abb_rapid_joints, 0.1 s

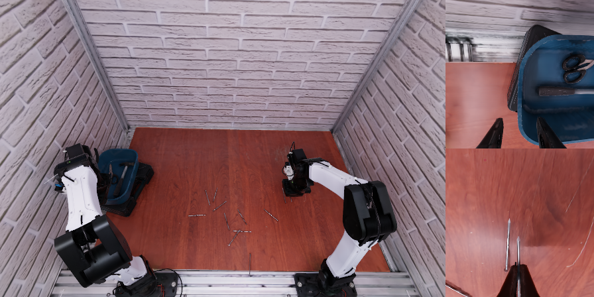R joints 11 103 67 -48 0 5, 333 -243 39, 9 1 -100, 9 -100 0, 2. L joints 33 85 76 -68 -6 -59, 249 483 166, 13 21 -97, 99 2 13, 36. Camera -106 74 887, 63 -2 -78, 0 -100 3
T_ROB_R: MoveAbsJ [10.7,102.9,67.0,-47.9,0.1,5.4], vmax, fine, tool0;
T_ROB_R: g_MoveTo 2.0;
T_ROB_L: MoveAbsJ [32.6,85.0,75.6,-67.6,-6.1,-59.0], vmax, fine, tool0;
T_ROB_L: g_MoveTo 35.6;

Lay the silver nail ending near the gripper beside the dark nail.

T_ROB_R: MoveAbsJ [9.8,106.0,65.2,-41.5,0.9,9.7], vmax, fine, tool0;
T_ROB_R: g_MoveTo 0.0;
T_ROB_L: g_MoveTo 35.9;
